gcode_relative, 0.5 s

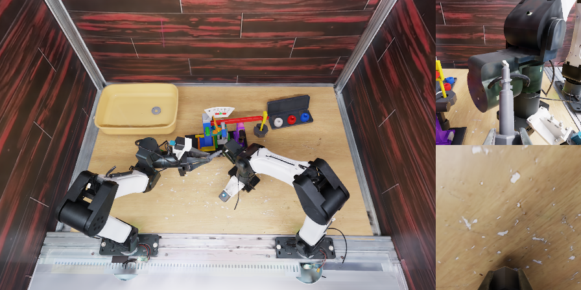R 218 -88 36, 0 6 -100, 69 72 4, 21. L 248 38 207, 6 -100 0, -100 -6 2, 20. Camera -137 -15 981, 49 2 -87, 2 -100 -1

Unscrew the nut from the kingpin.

T1 G91 G1 X-0.3 Y-0.1 Z-0.6 A-0.2 B0.0 C0.2 S13.2
T2 G91 G1 X0.0 Y0.0 Z0.0 A0.0 B0.0 C0.0 S0.0
